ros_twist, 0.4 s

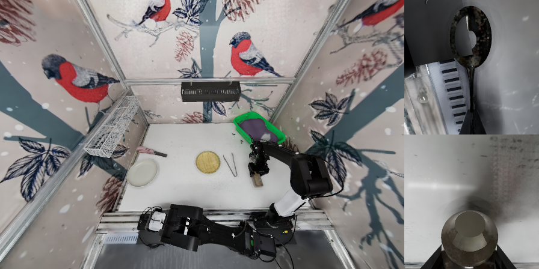R 234 -282 36, -27 -2 -96, 5 -100 1, 57. L -82 -145 15, -5 -26 -97, -98 20 0, 4. Camera -52 63 795, 64 0 -77, -1 -100 -1

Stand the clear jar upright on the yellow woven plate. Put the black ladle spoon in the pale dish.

right_twist: {linear: {x: 0.000, y: 0.000, z: 0.035}, angular: {x: 0.00, y: -0.02, z: 0.00}}
right_gripper: {position: 0.016}
left_twist: {linear: {x: -0.001, y: -0.002, z: 0.048}, angular: {x: -0.01, y: 0.00, z: 0.00}}
left_gripper: {position: 0.000}
